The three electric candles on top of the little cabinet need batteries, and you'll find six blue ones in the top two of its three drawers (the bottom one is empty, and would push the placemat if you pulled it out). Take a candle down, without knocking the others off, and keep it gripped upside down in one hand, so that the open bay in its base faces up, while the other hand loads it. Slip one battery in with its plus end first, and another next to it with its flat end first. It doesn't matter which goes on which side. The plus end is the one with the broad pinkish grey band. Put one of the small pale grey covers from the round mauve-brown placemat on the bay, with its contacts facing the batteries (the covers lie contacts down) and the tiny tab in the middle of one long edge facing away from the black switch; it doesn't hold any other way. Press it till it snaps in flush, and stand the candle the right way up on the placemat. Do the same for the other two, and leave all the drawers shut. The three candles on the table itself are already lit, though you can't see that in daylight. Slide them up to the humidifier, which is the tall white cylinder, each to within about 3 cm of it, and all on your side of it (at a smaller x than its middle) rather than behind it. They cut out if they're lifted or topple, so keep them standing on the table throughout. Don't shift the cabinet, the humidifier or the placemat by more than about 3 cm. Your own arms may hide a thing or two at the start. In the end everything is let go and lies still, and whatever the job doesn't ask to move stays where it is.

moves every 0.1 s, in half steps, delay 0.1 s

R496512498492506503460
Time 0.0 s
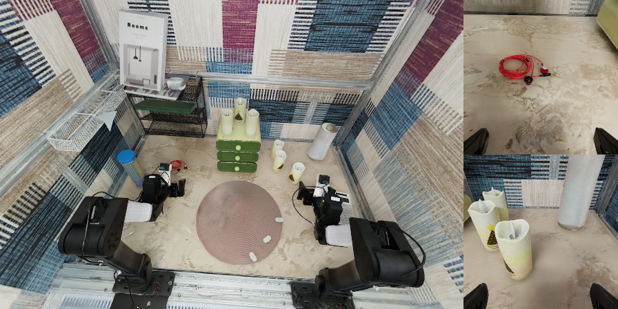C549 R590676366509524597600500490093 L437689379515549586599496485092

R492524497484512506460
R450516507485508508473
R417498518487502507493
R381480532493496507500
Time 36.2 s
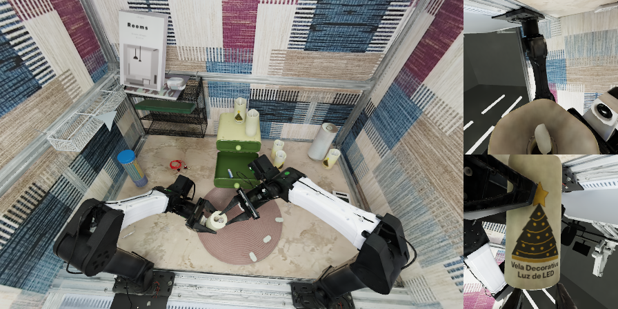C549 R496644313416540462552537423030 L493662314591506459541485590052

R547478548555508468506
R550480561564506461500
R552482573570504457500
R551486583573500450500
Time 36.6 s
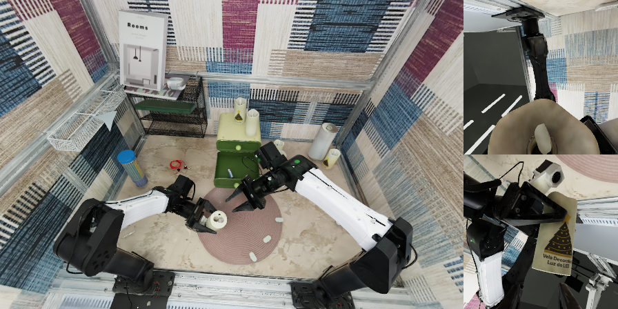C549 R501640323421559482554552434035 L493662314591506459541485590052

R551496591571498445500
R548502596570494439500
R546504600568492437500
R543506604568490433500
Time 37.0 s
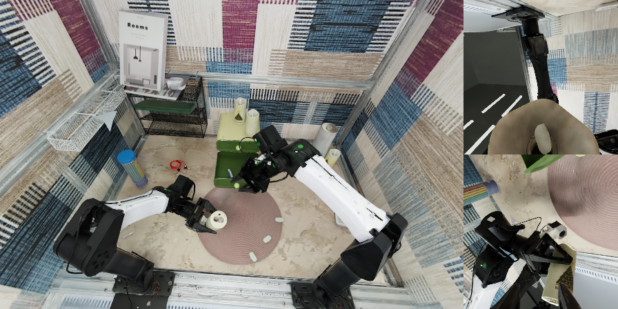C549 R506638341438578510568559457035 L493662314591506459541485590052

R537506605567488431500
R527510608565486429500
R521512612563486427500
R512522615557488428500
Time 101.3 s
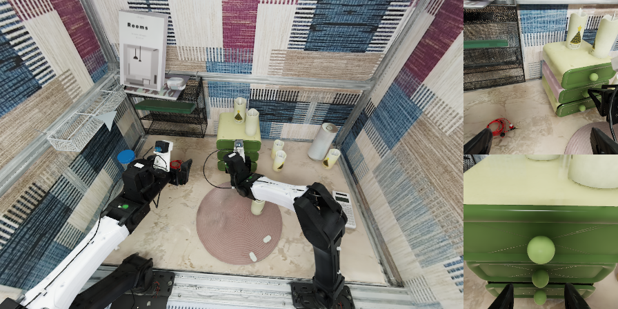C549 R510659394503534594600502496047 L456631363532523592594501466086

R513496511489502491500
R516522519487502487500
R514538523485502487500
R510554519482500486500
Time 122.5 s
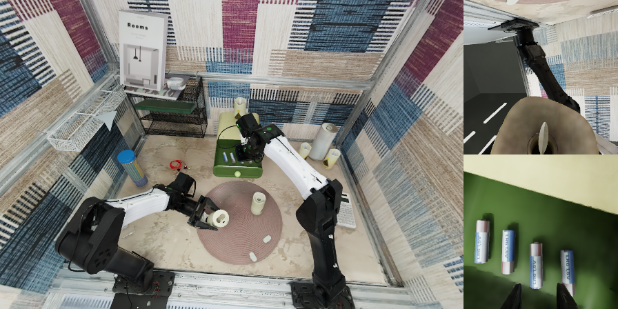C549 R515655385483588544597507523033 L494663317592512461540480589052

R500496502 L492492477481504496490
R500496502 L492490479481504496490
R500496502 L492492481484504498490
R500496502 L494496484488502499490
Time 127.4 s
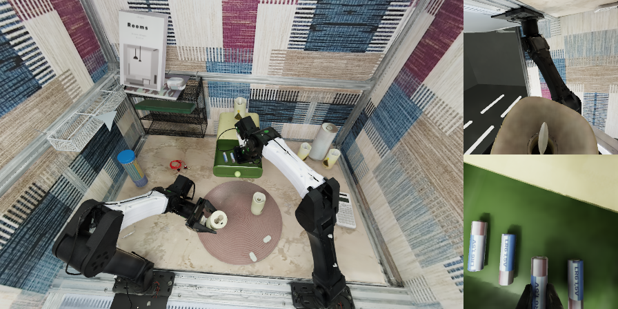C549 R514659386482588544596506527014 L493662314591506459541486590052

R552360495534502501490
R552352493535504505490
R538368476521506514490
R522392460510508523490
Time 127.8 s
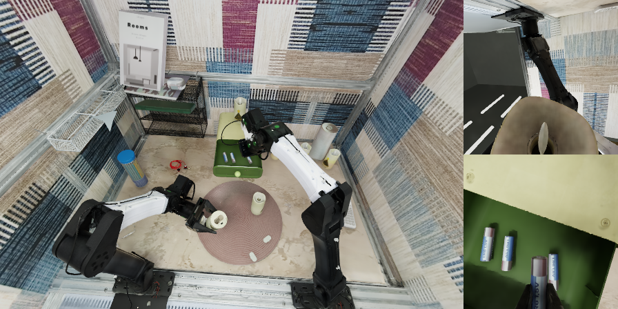C549 R519645387481583553596505528014 L493662314591506459541486590052

R509414425489510535490
R500426396475512549490
R492428364460514558490
R488428342450516565490
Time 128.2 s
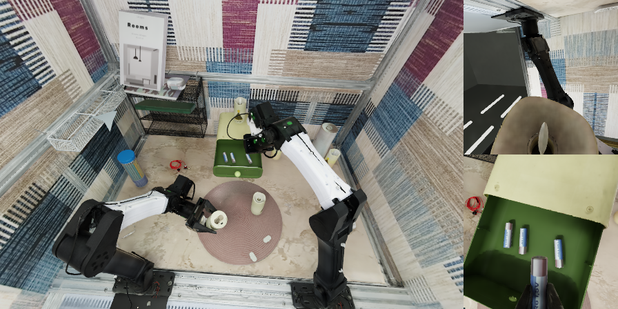C549 R519636379471582550595520523014 L493662314591506459541486590052

R479432333442518566490
R473440330436516565490
R468450336430516561490
R464458341425514558490
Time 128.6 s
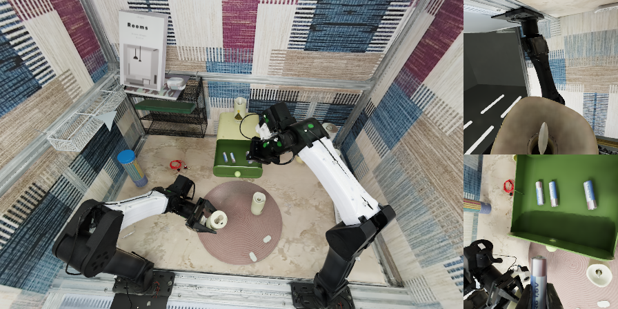C549 R517628358450581531586551504014 L493662314591506459541486590052

R458464345421510552490
R455464348418508548490
R457464354416506545490
R460466359414506541490
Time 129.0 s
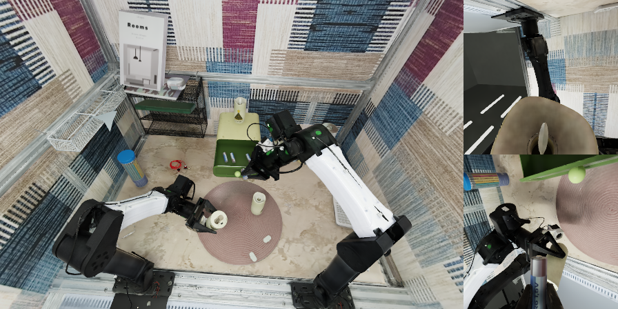C549 R511626339433574506571566475014 L493662314591506459541486590052

R463466369413506535490
R464466377413504531490
R467468393416502526490
R470474404420500522490
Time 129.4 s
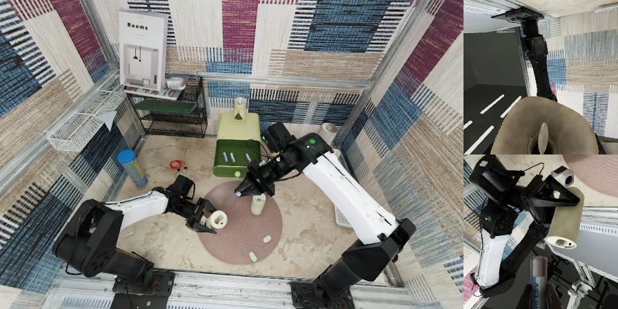C549 R505626323424561479561557445014 L493662314591506459541486590052

R473478426436500519490
R472480441449500517490
R475486450469498513490
R479490456481496512490
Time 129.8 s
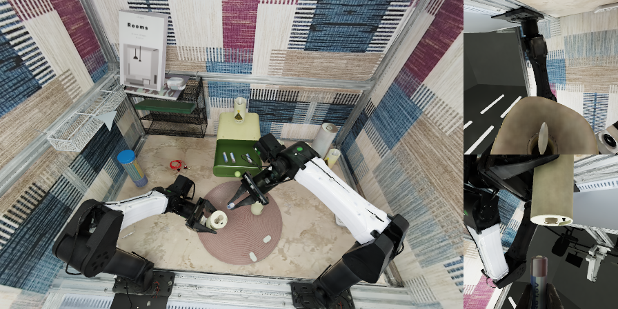C549 R501628315421549464557539428014 L493662314591506459541486590052

R486486461491496511490
R493482467495496511490
R499474472499496510490
R503470474501496510490
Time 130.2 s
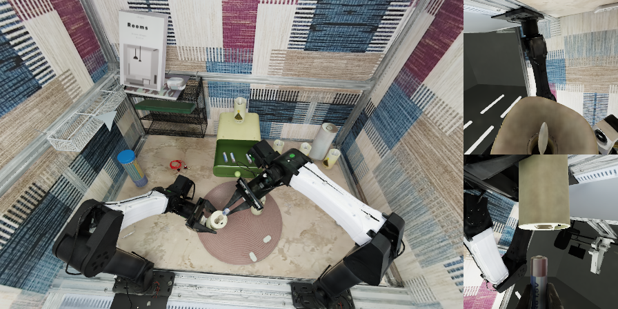C549 R497632312421545459557533425014 L493662314591506459541486590052

R505472473501496510490
R505472473501496508490
R505472473501496508490
R505472473501496508490
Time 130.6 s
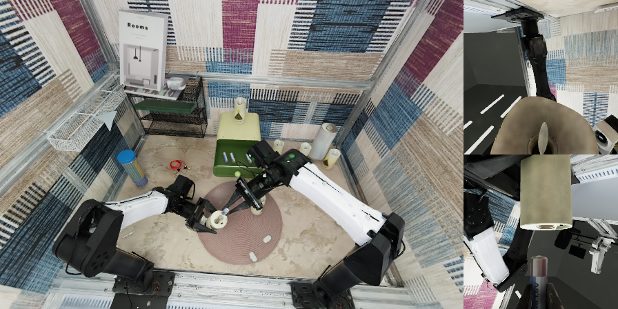C549 R497632312420545460557533425014 L493662314591506459541486590052

R506476477501496508490
R505484485
R501496494
R500504498
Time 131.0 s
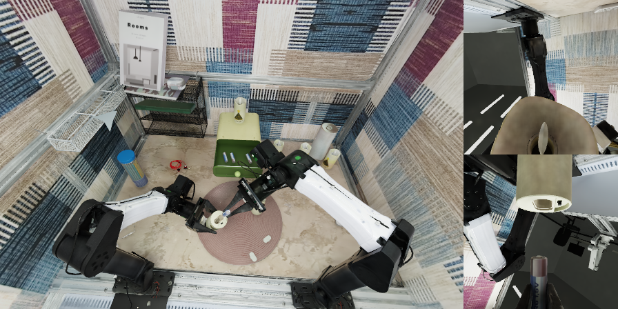C549 R497627309419542459557537426014 L493662314591506459541486590052

R500506500
R500504502
R500504502
R500504502
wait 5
R486510505500502502490
R475518509502502504490
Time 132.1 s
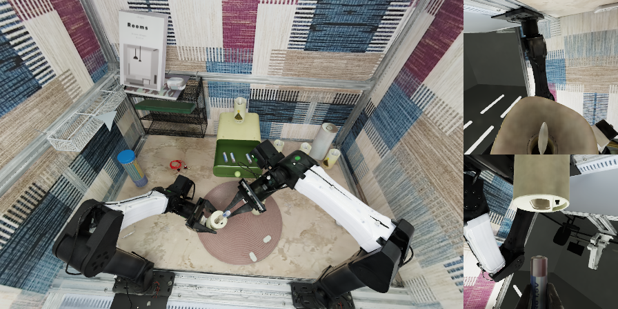C549 R498628309419542458557536426014 L493662314591506459541486590052

R471530507
R470534505502500504490
R475532509
R479528514
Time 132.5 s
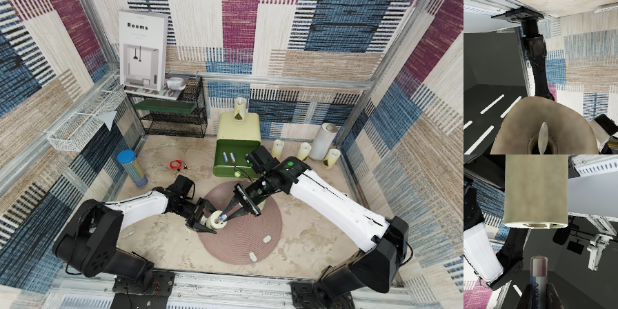C549 R495633308420541457557535426014 L493662314591506459541486590052

R483522516
R485522516502502502490
R487520513
R487518513
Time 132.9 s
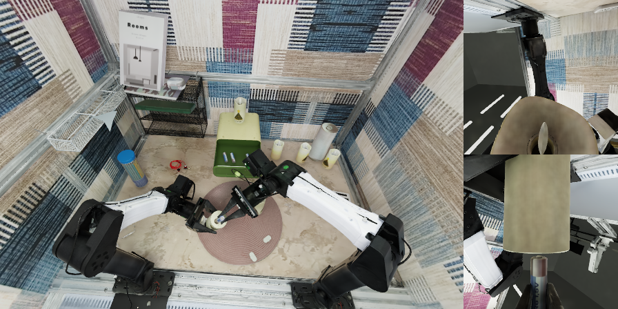C549 R493637309419541457557535426014 L493662314591506459541486590052

R489518511
R491516509502502500490
R493512507
R493506507
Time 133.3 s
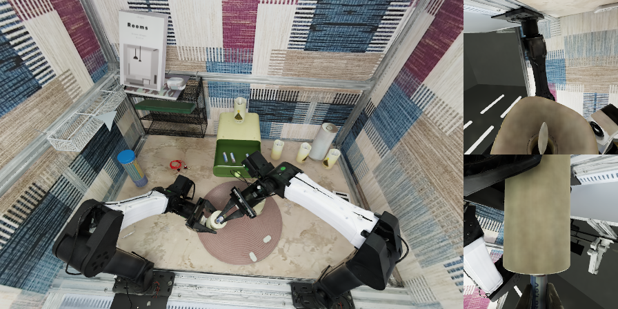C549 R492640310419541457557535426014 L493662314591506459541486590052

R493504507
R495504507
R495504507
R495504507
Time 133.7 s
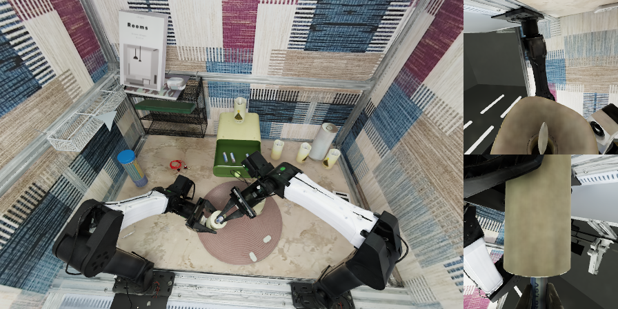C549 R492640310419541457557535426014 L493662314591506459541486590052

R494504505
R496504504
R498504502
R498502504
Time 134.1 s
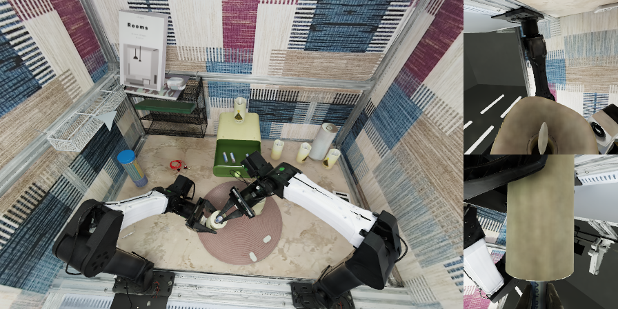C549 R492640310419540457557535426014 L493662314591506459541486590052

R498502504
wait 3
R499506506
R495510509
R495514509
R497514506
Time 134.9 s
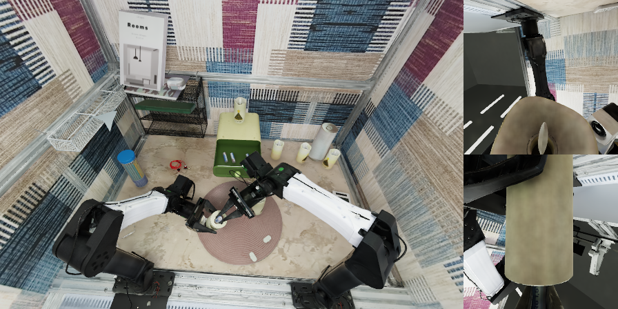C549 R491641310419541457557534425014 L492662314591507460541486590052

R498508504
hold
R500498502500500500518
R500498502500500500518
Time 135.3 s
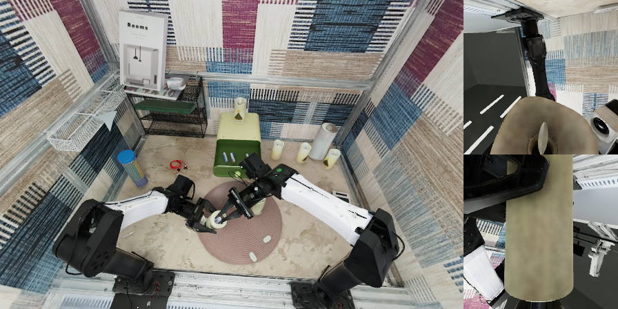C549 R491643311420541458557535426014 L492662314591507460541486590052

R504500498498500500515
R509500491496498496500
R519492492500498496500
R528482495502498496500
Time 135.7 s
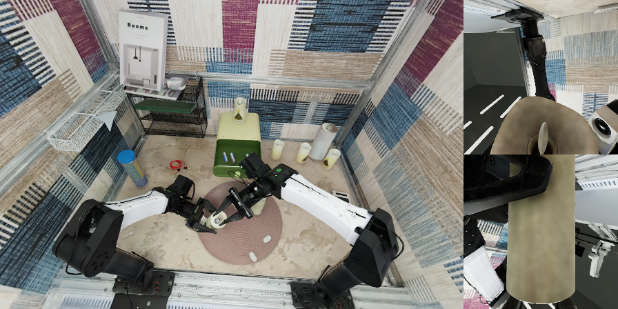C549 R491643311419542458557535426030 L492662314591507460541486590052

R535474513518500494500
R537464528532502495500
R541462548553502491500
R542466558567502487500
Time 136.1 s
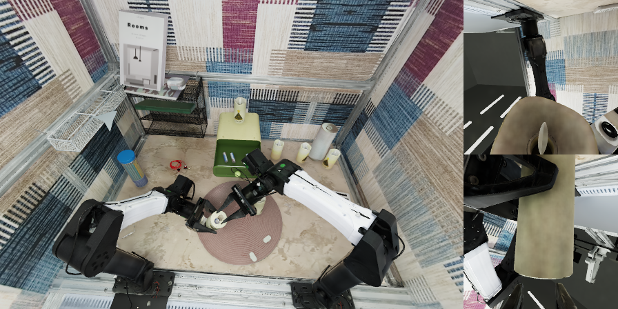C549 R494641314420547462558541429030 L492662314591507460541486590052

R545466570579500484500
R548468580586500479500
R549468590590498475500
R548468596592496471500
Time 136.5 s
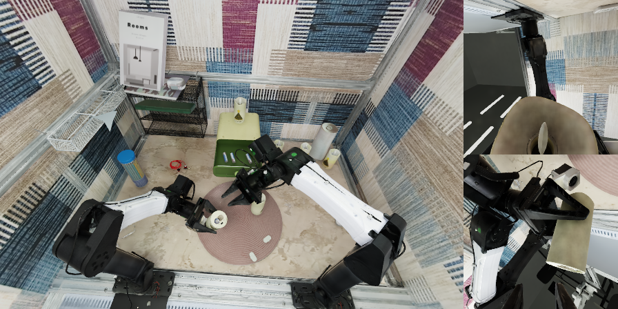C549 R498635326423562484560562449030 L492662314591507460541486590052

R545474604591494465500
R541482610588494459500
R540490619586494451500
R540490623585494449500
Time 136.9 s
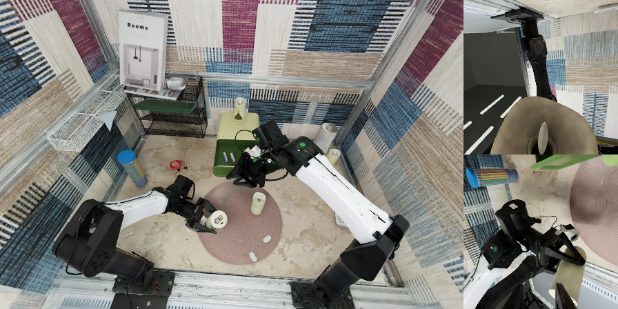C549 R502630341432572514569570482030 L492662314591507460541486590052

R537488629585494445500
R535484633585494441500
R528482640582494439500
R524484642578496436500
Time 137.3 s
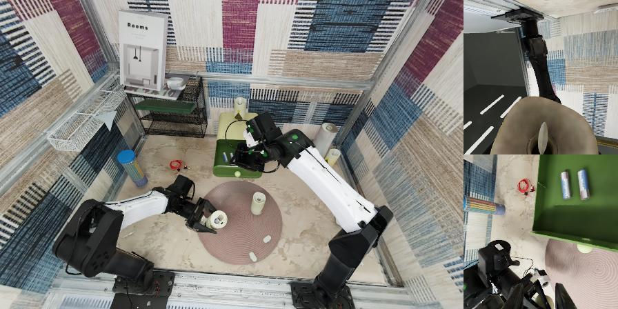C549 R505631357447576536583555506030 L492662314591507460541486590052

R513492633568498437500
R505496626560498440500
R496500601547498449500
R492502581536498458500
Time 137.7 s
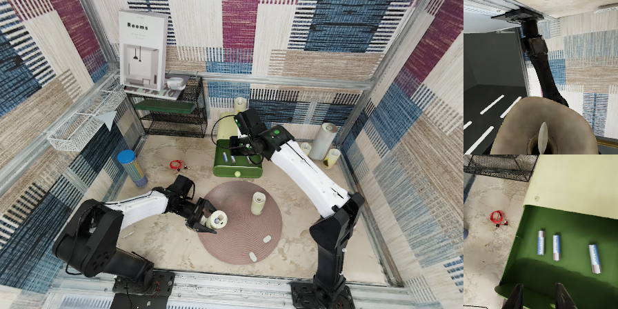C549 R505634379470573561595520523030 L492662314591507460541486590052

R495510549519496472500
R497518526504496481500
R503540506487498489500
R508560497475498492500
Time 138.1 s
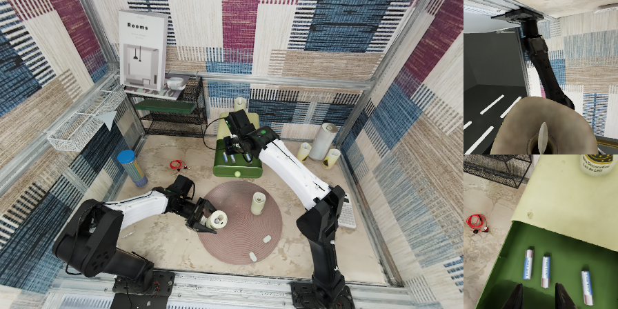C549 R503639387478573565596505526030 L492662314591507460541486590052

R513578491467500493500
R513584489463500496500
R513566493470502497500
R514546495476502500500
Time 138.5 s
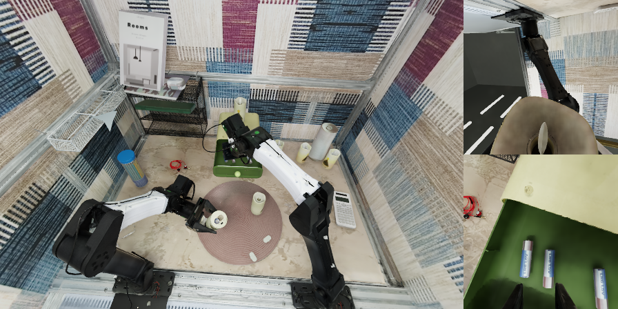C549 R503651386481582555596504527030 L492662314591507460541486590052

R512522495484502502500
R510508495490502503500
R508500497494502503500
R506500497
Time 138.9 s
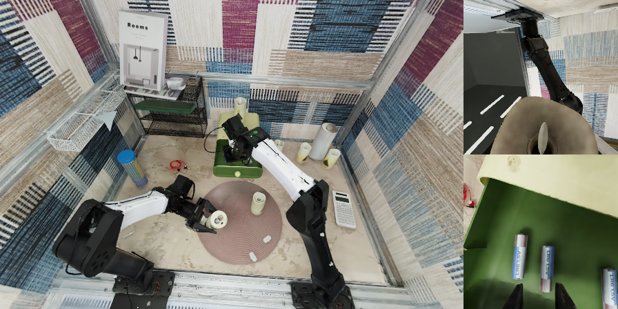C549 R504655386481585549596506527030 L492662314591507460541486590052

R508500497
R508500497
R508500497
R508500497
R508500499
R506498501
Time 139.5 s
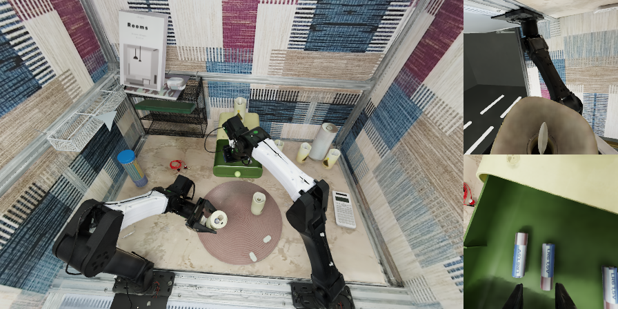C549 R504656385481586548596507527030 L492662314591507460541486590052

hold
hold
R498504498
R498504498
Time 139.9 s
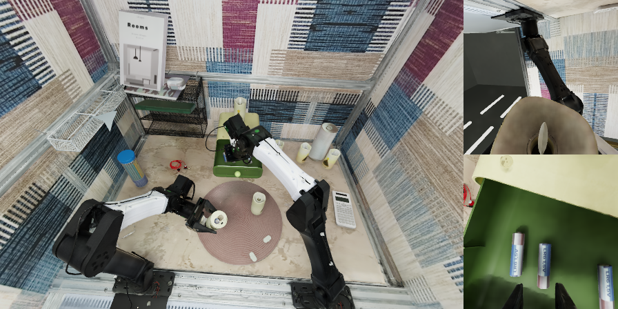C549 R505655386481586547596507526030 L492662314591507460541486590052

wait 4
R499514510502502500500
R498524522504506502500
R498538522502506502500
R498546520
R502540518502504500500
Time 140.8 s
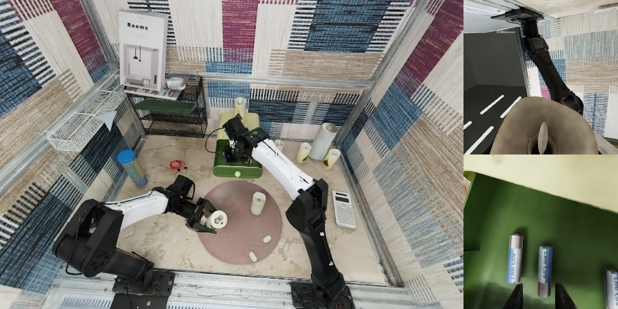C549 R504658386481586547597508525030 L492662314591507460541486590052

R502526516502502500500
R499506514
R501506508
R501504506
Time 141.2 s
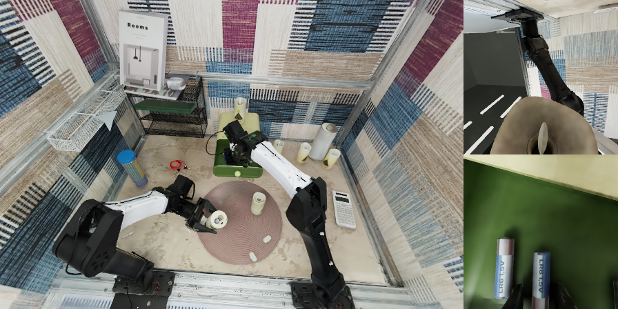C549 R505663388482587547597507524030 L492662314591507460541486590052

R501502506
R501502506
R501502506
R501502506
R501502506
R501502506
R501502506
R500502504
R500502504
hold
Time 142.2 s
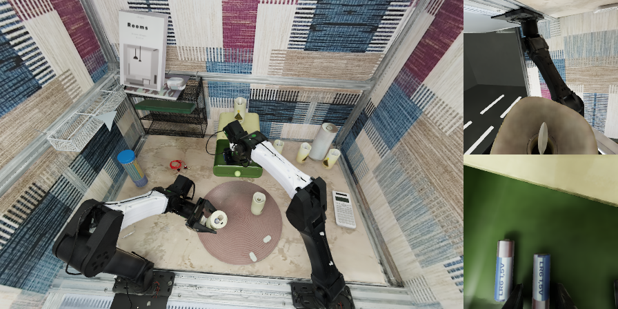C549 R504663388482586547597508524030 L492662314591507460541486590052

hold
hold
hold
R500502500500500498470
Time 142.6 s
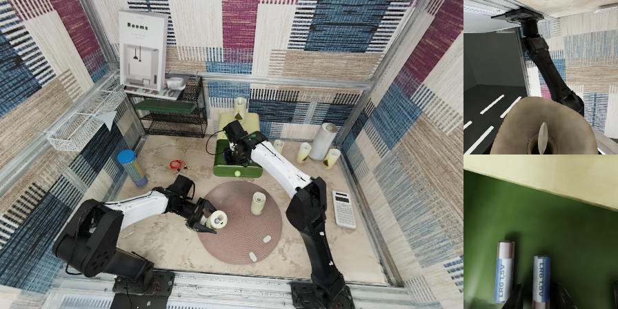C549 R504663388482586548597508523030 L492662314591507460541486590052

R502502500500500498470
R502500498500500498488
R500500498500500498488
R503502494498500496488
R507504489496502496490
R511488489
R513472487497502494490
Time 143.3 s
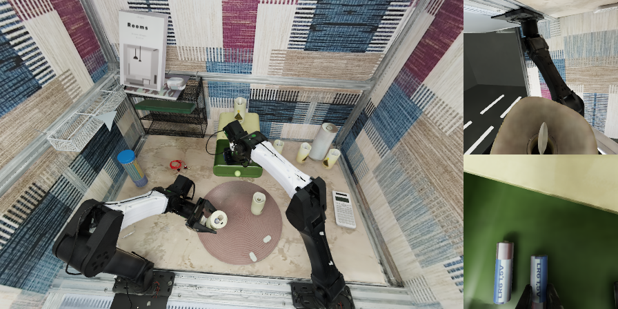C549 R504663389482586548597507523014 L492662314591507460541486590052

R512438495512502497490
R507404507526504499490
R505372510538502502490
R499336508551500505490
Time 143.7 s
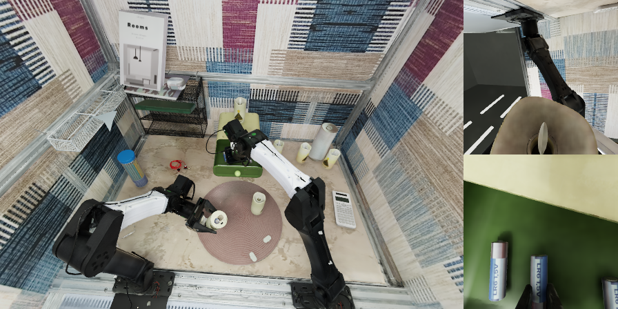C549 R506662389485586548597504522014 L492662314591507460541486590052

R492330497551498509490
R485330489550498515490
R487360471530498523490
R492396457513500529490
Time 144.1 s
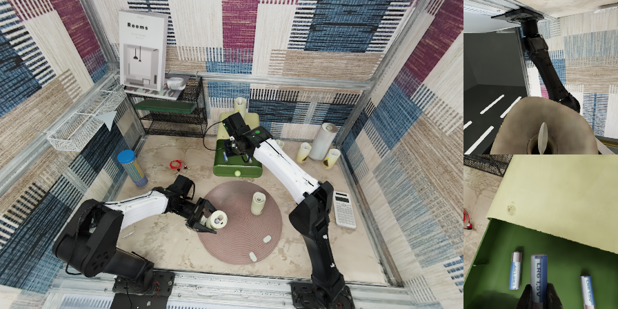C549 R505645390484576563597502523014 L492662314591507460541486590052

R500420424490502541490
R501430391471502555490
R506422359456502567490
R510412338447504574490
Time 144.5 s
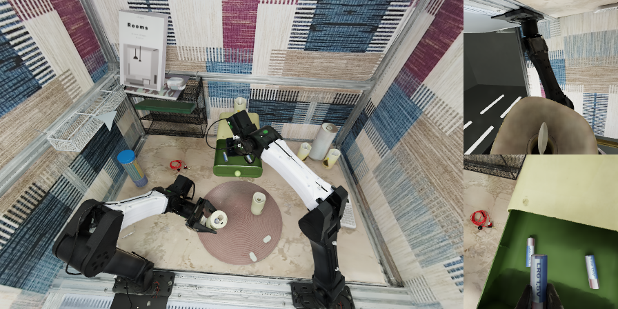C549 R505640381474577558596517520014 L492662314591507460541486590052

R509416328439508574490
R509428328431510571490
R501442333424510566490
R496454338420508562490
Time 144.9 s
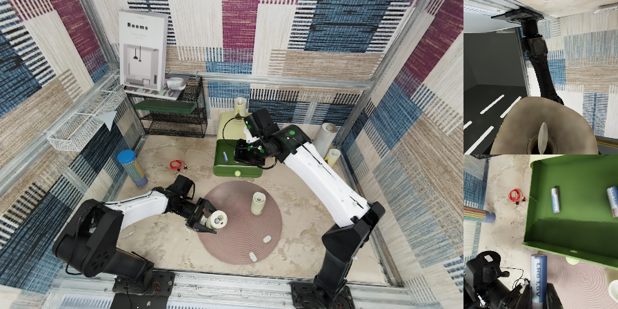C549 R507630359452578539586551505014 L492662314591507460541486590052

R492462344415508557490
R493460348413508555490
R492458356413508551490
R490456360412506549490
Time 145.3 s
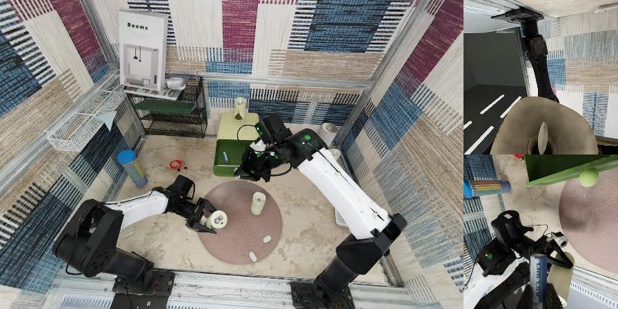C549 R506628340435575512571565474014 L492662314591507460541486590052

R489456370410506545490
R490458376410504541490
R491462390411504537490
R492466400415502533490
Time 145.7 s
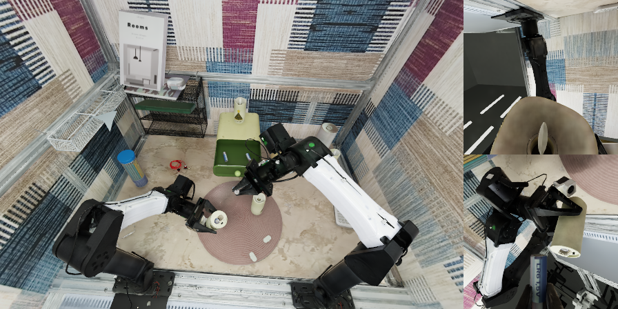C549 R504628325423563486558558443014 L492662314591507460541486590052

R490470423431502529490
R486470443446502525490
R483476453466500522490
R481480456478496518490
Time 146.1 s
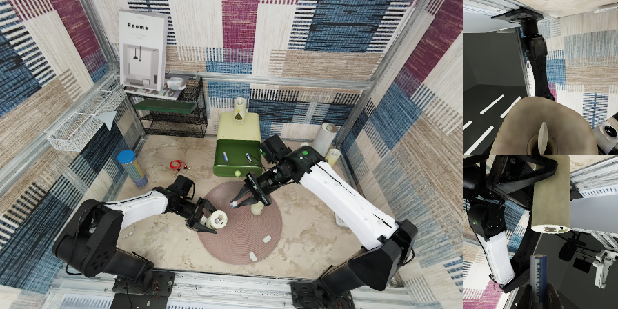C549 R502631317419550470552537423014 L492662314591507460541486590052

R486478459488494517490
R488472459494492517490
R494466464500494516490
R499462468501494514490
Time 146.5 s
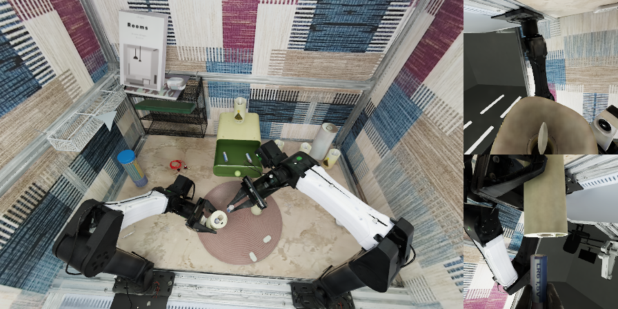C549 R500634315418546467550531419014 L492662314591507460541486590052

R503460470501494514490
R503462470501494514490
R503462470501494512490
R503464470501494512490
